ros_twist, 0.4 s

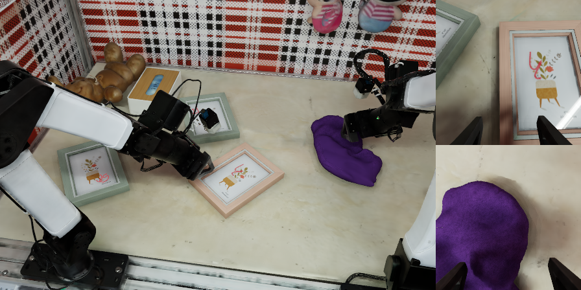R 439 -286 59, 50 22 -84, 38 -92 -1, 85. L 276 99 59, 47 -46 -75, -69 -72 1, 53. Camera -307 -22 694, 71 10 -70, 14 -99 0

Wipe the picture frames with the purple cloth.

right_twist: {linear: {x: 0.003, y: 0.000, z: 0.005}, angular: {x: 0.00, y: -0.01, z: 0.01}}
right_gripper: {position: 0.085}
left_twist: {linear: {x: -0.016, y: 0.012, z: -0.009}, angular: {x: -0.01, y: 0.01, z: 0.03}}
left_gripper: {position: 0.053}
